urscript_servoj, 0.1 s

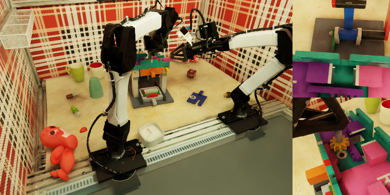R joints 23 61 42 -4 -39 -8, 269 -77 251, 42 85 -31, 87 -48 -12, 46. L joints -55 100 102 -62 -34 -40, 317 21 271, 69 -3 -72, -9 -99 -5, 20. Camera -517 394 640, 75 -32 -58, -39 -92 0
servoj([0.4037, 1.0681, 0.7358, -0.0697, -0.6800, -0.1454]) # right
rq_move(127) # right
servoj([-0.9653, 1.7432, 1.7815, -1.0814, -0.5851, -0.6928]) # left
rq_move(201) # left

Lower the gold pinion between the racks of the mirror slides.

servoj([-0.9733, 1.7021, 1.7247, -1.0218, -0.5966, -0.6973]) # left
rq_move(255) # left
